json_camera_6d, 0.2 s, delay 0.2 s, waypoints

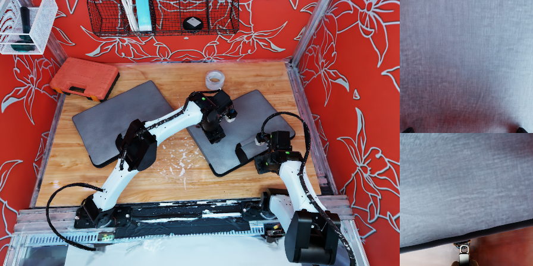R 246 123 951, -12 17 98, 96 -22 15, 7. L 55 2 986, 18 37 91, 48 78 -41, 76. Camera 916, 1 -48 -88
{"right": {"position": [0.246, 0.123, 0.951], "rotation": [-0.239, -0.961, 0.135, 0.964, -0.218, 0.153], "gripper": 0.007}, "left": {"position": [0.055, 0.002, 0.986], "rotation": [0.859, -0.511, 0.036, 0.478, 0.775, -0.413], "gripper": 0.076}}

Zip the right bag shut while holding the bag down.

{"right": {"position": [0.289, 0.102, 0.962], "rotation": [-0.260, -0.950, 0.175, 0.962, -0.239, 0.131], "gripper": 0.000}, "left": {"position": [0.048, 0.009, 0.998], "rotation": [0.865, -0.496, 0.071, 0.479, 0.776, -0.410], "gripper": 0.076}}
